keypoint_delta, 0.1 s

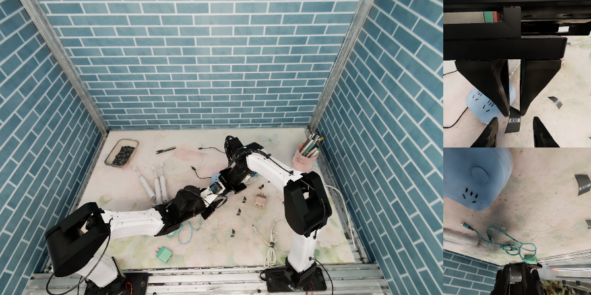R 4 770 420, -46 87 -15, 58 17 -80, 13. L -16 770 402, 66 47 59, 58 19 -80, 38. Camera 881, 0 76 65, 100 0 0

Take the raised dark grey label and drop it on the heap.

R500500500507502490493498510 L500500500497499504503501496
